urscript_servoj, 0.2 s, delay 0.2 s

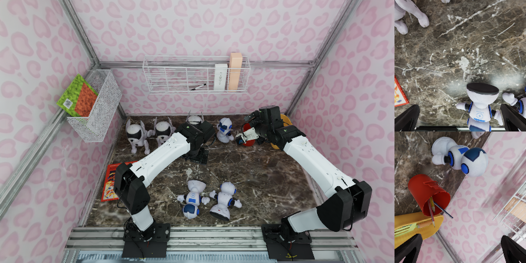R joints 21 85 79 -35 8 -107, 408 -177 260, 74 12 -66, 52 51 69, 96. L joints -42 98 94 -81 -14 -30, 272 117 193, 23 12 -97, -17 -97 -16, 97. Camera -116 70 884, 62 2 -79, 1 -100 -1
servoj([0.3652, 1.4911, 1.3717, -0.6088, 0.1471, -1.8716]) # right
rq_move(3) # right
servoj([-0.7306, 1.7150, 1.6404, -1.4054, -0.2469, -0.5212]) # left
rq_move(0) # left

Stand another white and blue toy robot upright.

servoj([0.1575, 1.3227, 1.2727, -0.6138, -0.1218, -1.8922]) # right
rq_move(0) # right
servoj([-0.8414, 1.8771, 1.8073, -1.4984, -0.0913, -0.6687]) # left
